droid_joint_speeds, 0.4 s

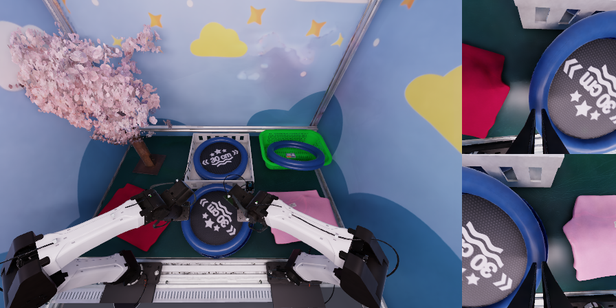R joints 50 75 54 -55 17 48, 198 -141 104, 34 -4 -94, -2 -100 4, 10. L joints -46 74 52 -52 -8 -45, 197 134 104, 29 -8 -95, 0 -100 8, 10. Camera -53 -55 795, 63 -1 -77, 0 -100 1

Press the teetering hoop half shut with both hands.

[-0.01, 0.05, -0.16, 0.20, -0.01, -0.01, 0.89, 0.00, 0.04, -0.15, 0.18, 0.00, 0.00, 0.89]
